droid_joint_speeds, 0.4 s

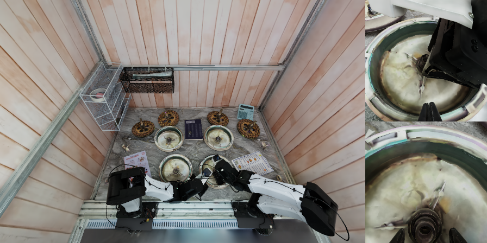R joints 51 61 22 -19 15 21, 187 -144 37, 51 22 -83, 42 -91 2, 45. L joints -79 93 32 28 -24 -15, 139 -70 69, 53 -68 -51, -78 -62 1, 0. Camera -138 49 907, 64 1 -77, 0 -100 -2

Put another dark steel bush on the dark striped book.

[0.00, 0.00, -0.01, 0.00, 0.00, 0.00, 0.49, 0.00, 0.00, 0.00, 0.00, 0.00, 0.00, 1.00]
